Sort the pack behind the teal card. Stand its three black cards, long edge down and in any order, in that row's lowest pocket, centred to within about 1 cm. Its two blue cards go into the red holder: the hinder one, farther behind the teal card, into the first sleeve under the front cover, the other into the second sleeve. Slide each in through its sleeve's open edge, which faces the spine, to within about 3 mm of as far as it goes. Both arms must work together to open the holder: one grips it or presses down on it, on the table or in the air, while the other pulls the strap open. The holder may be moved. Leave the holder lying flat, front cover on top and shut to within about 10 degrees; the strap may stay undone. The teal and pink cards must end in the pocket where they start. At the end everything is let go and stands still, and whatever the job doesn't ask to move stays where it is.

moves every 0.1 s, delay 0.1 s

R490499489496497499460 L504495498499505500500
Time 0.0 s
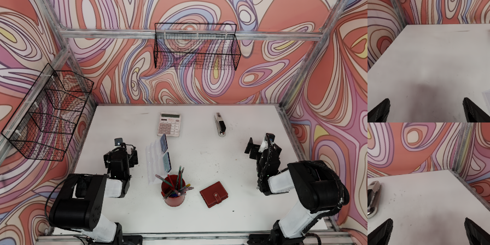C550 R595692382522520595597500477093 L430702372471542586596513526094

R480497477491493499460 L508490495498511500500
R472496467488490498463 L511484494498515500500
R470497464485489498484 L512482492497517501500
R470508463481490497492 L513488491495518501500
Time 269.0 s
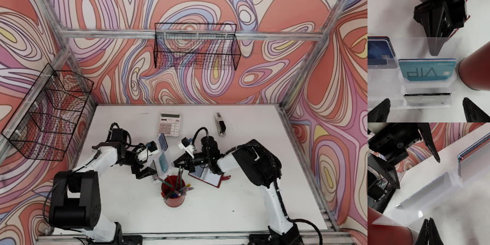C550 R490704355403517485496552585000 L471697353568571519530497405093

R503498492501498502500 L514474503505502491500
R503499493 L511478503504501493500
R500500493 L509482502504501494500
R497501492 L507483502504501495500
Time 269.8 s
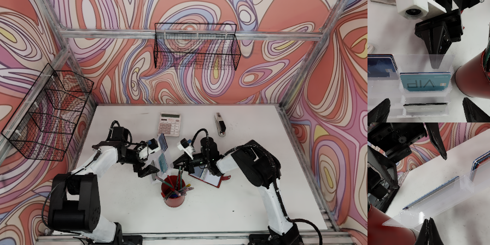C550 R488703353403515482492550586000 L474692353573566519529497404093

R496503498 L503492502503501498500
R498503499 L502497501
R499503500
R500503501
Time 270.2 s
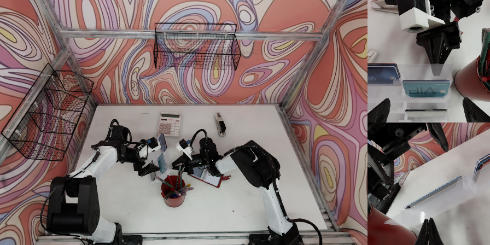C550 R487703352403514481491551586000 L475689354574564520528498404093

R499503501
R500503501
R500503501
R500503500
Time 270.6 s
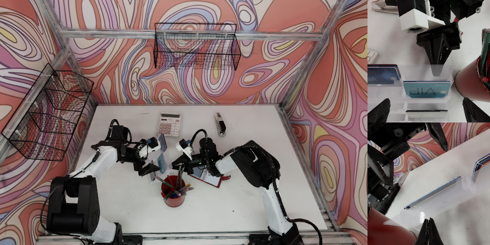C550 R487703352403515482492551586000 L475689354575563521528499404093

R500503500
R500503499
R501503499
R501503499
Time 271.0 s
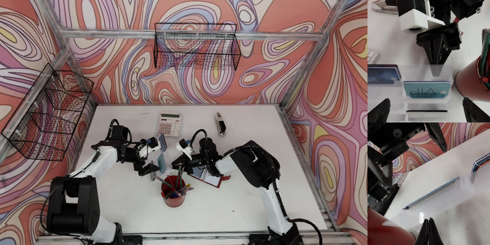C550 R487703352403515483493550586000 L475689354575563521528499404093

R501503499
R501503499
R501503499
R501503499
R501503499
R501503499
R500502499
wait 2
L504508501501500498500
L507513502502500496500
L510518501502501494500
L510519499500501493500
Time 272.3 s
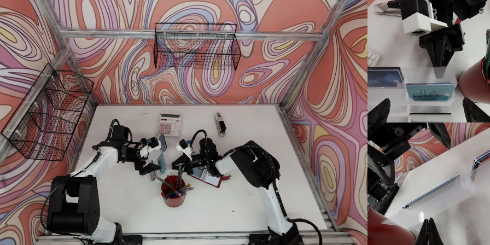C550 R487703352403515483493551586000 L476690355575562522527502404093

L509515499500501493500
L509511500501501494500
L507508498501501495500
L507508497500501496500
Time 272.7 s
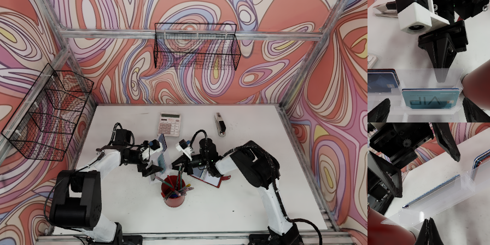C550 R487703352403515483493551586000 L478694356578558523527502404093

L507509496499500497500
L507509495497500498500
L505509495497500498500
L503508495497500498500
